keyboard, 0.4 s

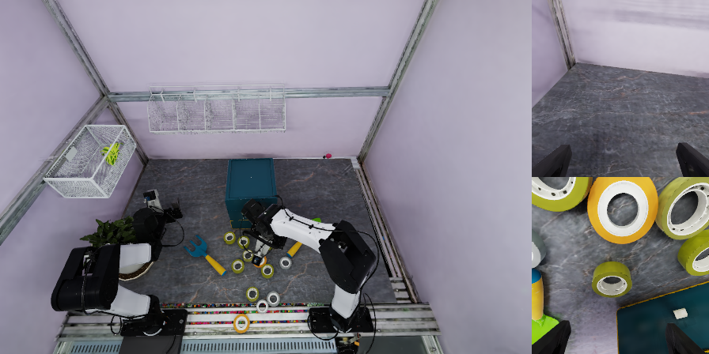R 4 828 386, 2 97 26, -91 -9 40, 86. L -410 770 508, -11 27 96, 99 -7 14, 92. Camera 899, -1 77 64, 100 1 0

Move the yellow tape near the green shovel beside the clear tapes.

R> a6 f2 s2 k1 q4 l2 x1
